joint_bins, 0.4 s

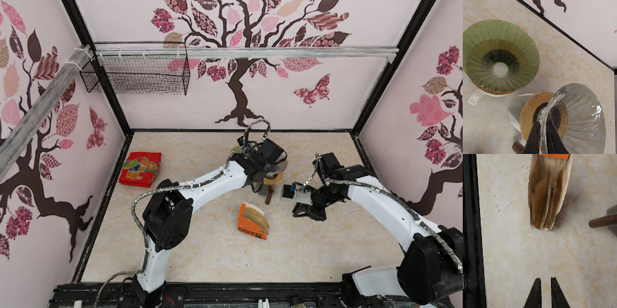R joints 16 78 60 -63 -29 -64, 219 -157 152, 1 51 -86, 99 -11 -6, 12. L joints -49 115 98 -34 -24 -67, 399 -47 180, 69 -17 -70, 27 -85 46, 6. Camera -152 57 885, 65 0 -76, 0 -100 0

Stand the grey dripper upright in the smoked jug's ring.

128 128 128 128 128 128 31 129 128 125 132 130 129 118
